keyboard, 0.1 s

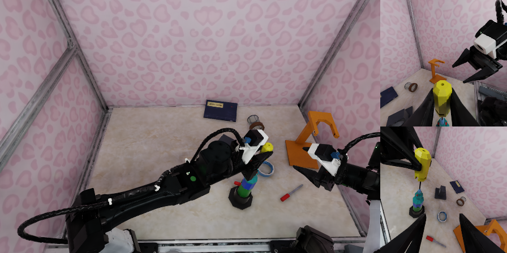R 330 529 305, -61 44 66, 55 -37 75, 61. L 214 502 319, 91 5 42, 42 -1 -91, 27. Camera 871, 0 78 63, 100 0 0

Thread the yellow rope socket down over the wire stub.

L> w1 x27
